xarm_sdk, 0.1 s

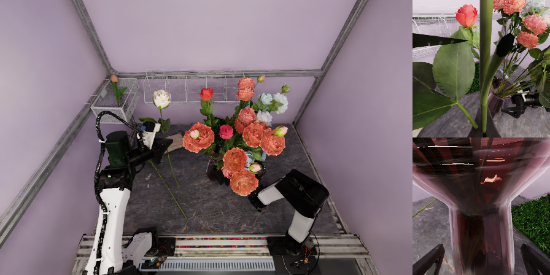R 332 -6 118, 67 73 -9, 73 -68 -5, 93. L 290 205 375, 68 -69 -24, -68 -72 12, 0. Camera -121 60 878, 65 0 -76, 0 -100 -1
right.set_servo_cartesian([331.6, -6.1, 118.3, -149.2, -84.1, 16.6])
right.set_gripper_position(843)
left.set_servo_cartesian([289.7, 204.7, 374.6, 153.1, -74.3, -17.5])
left.set_gripper_position(2)

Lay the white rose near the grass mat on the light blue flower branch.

right.set_servo_cartesian([318.0, -24.4, 140.4, -163.9, -87.0, 33.1])
right.set_gripper_position(849)
left.set_servo_cartesian([304.3, 216.6, 357.1, 154.0, -69.3, -14.5])
left.set_gripper_position(0)
